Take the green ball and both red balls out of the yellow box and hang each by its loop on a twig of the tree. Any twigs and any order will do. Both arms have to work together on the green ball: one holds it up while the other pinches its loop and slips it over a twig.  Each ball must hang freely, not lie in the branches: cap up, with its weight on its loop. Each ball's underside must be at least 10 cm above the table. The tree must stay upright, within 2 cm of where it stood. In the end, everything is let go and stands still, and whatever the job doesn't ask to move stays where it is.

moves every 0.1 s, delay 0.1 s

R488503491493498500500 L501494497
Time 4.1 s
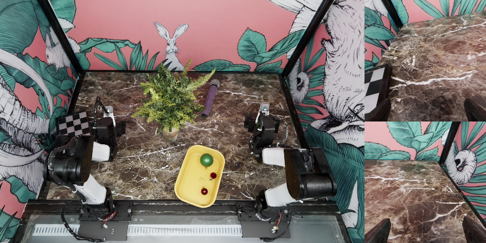C558 R594703391530530590595482474093 L421716390473543586596523519094

R476506482486496501500 L502487495
R478504482487497501500 L502487495
R479504478485498501500 L503483494
R479509475481499501500 L503486492501500499500
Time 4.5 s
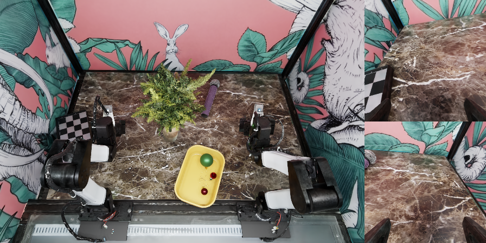C558 R587704387525538589596480482093 L422713389473543586596523518094

R483508478483500500500 L502489493
R481506475482500500487 L501491492
R481507470480500500487 L502495491
R484505473483501500493 L502496491
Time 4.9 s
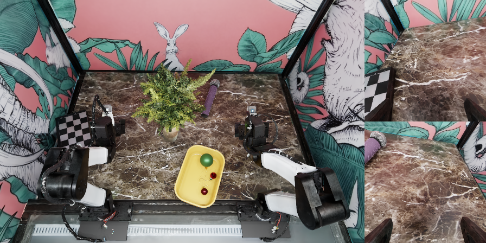C558 R579706381520553582597478490085 L422710388474542587596522518094

R483502470483500500490 L502496491
R482503466481501499490 L501497491
R483501468483501499495 L501498491
R482499467483501498490 L501501490500498500500
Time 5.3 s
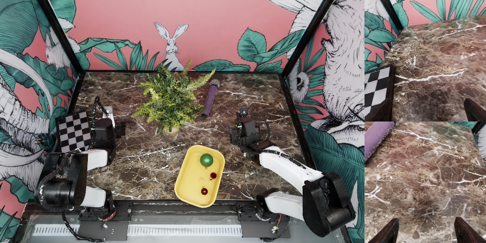C558 R568706372515568572597477501072 L424710385475544586596522517094

R484500464483501498490 L501504490
R485499465484501497494 L500505490
R483500463483501497490 L499501494
R484502462482502496490 L498494500504498500500
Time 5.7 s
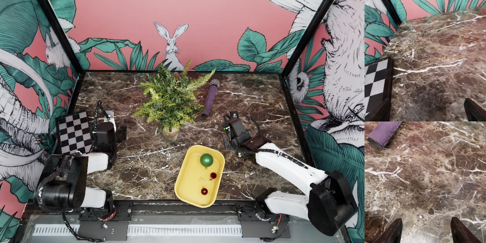C558 R560706363512578562597478509059 L424714381474547584596524516094

R483503462482502495495 L499490503505498500500
R483503460482502495490 L499490503505498500500
R483503459482502495490 L499491502504498500500
R482503458482502496494 L499491502504498500500
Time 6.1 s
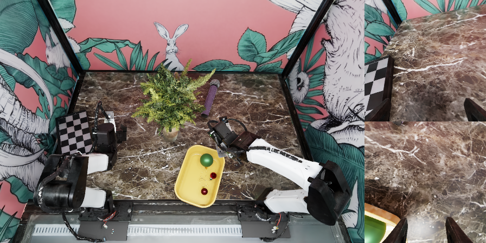C558 R552706354513585551596477515047 L424714381474546585596524517094

R482503458482502495493 L499493502503499499500
R482503457482502495494 L499494502503499499500
R483503457482502495500 L499495501
R484502457483502495500 L500496501
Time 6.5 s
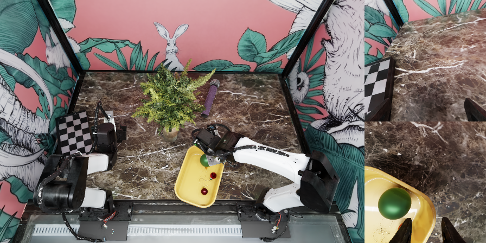C558 R541708343513592537595478522039 L424712381473544586596523518094

R484502457483502494500 L500498500
R483502457483502494500
R485502458482502493500
R488501460483503493500
